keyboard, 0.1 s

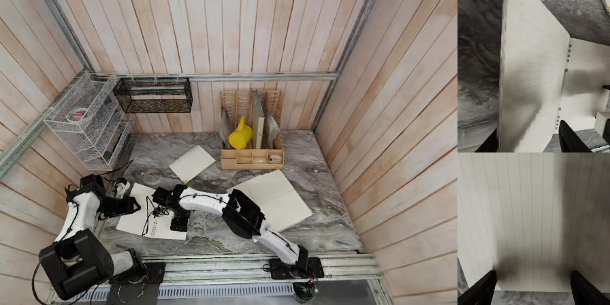R -212 863 321, -12 99 1, 7 0 100, 80. L -415 785 343, 23 93 27, 96 -26 6, 58. Camera 879, -1 77 64, 100 1 0

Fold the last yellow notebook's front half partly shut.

L> d6 r6 s3 i3 e1 l1 x1
